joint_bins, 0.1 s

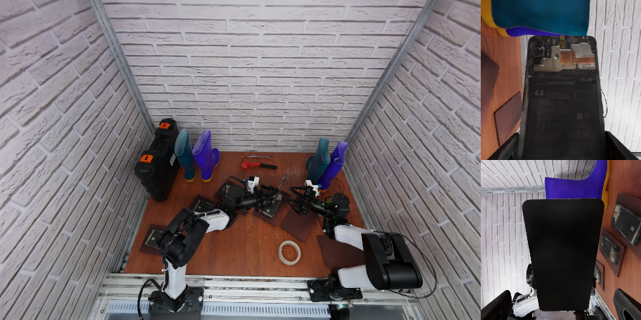R joints -2 83 23 60 -62 91, 323 -168 209, 50 87 -1, -2 0 -100, 93. L joints -39 111 57 53 41 -90, 325 -99 207, 17 -98 -2, 3 -1 100, 73. Camera -78 74 936, 64 -4 -77, -6 -100 1

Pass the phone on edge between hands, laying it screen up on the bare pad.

134 131 129 130 133 128 254 128 128 128 128 128 128 163
